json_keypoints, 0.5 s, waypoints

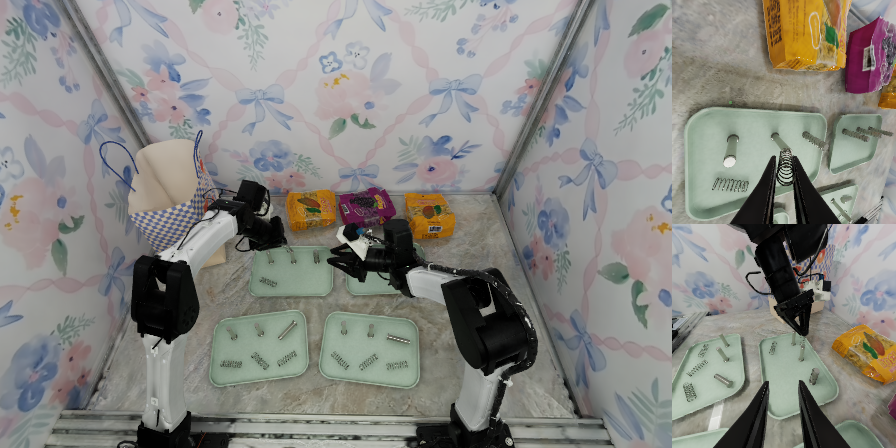R 396 -40 156, 29 92 -25, 95 -31 -3, 31. L 496 111 98, 30 -38 -88, 9 -90 42, 16. Camera -103 -56 878, 64 1 -76, -3 -100 -3
{"right": {"points": [360.9, -150.4, 185.7, 372.2, -31.8, 156.7, 420.3, -47.4, 155.4]}, "left": {"points": [460.4, 157.0, 202.8, 497.6, 95.0, 105.3, 494.3, 127.9, 90.0]}}

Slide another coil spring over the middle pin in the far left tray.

{"right": {"points": [361.2, -149.7, 186.2, 372.5, -31.1, 157.0, 421.3, -47.2, 155.6]}, "left": {"points": [459.0, 149.3, 203.3, 495.5, 94.7, 102.3, 493.9, 112.8, 93.9]}}
